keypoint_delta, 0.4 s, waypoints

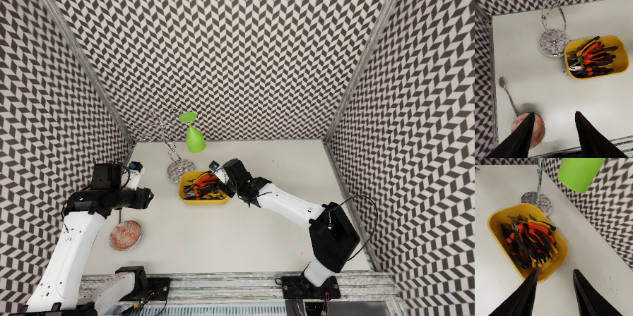R -58 698 468, -42 65 64, 60 -32 73, 53. L -349 647 366, 9 83 55, 99 1 -16, 57. Camera 869, -1 77 64, 100 1 0

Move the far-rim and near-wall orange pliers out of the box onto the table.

R439483528564553415493574412 L500498500496500502504500501
